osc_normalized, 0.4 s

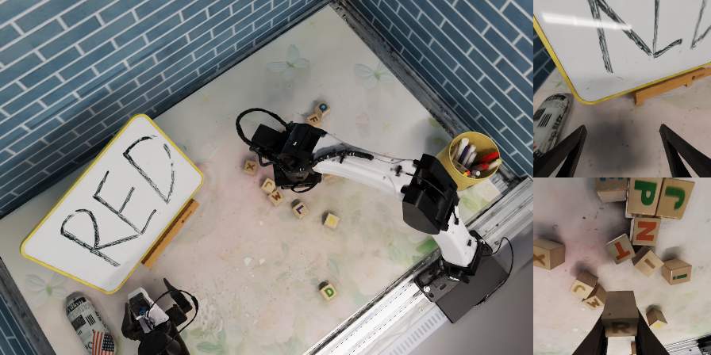R 387 -124 73, -1 -1 -100, -52 -85 1, 29. L 377 305 73, 90 -5 -44, -7 -100 -3, 94. Camera 201 97 1107, 22 -16 -96, -61 -79 -1

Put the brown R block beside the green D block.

[-0.263, 0.207, 0.169, 0.001, -0.004, 0.134, 1.00, 0.000, 0.000, 0.000, 0.000, 0.000, 0.000, -1.00]
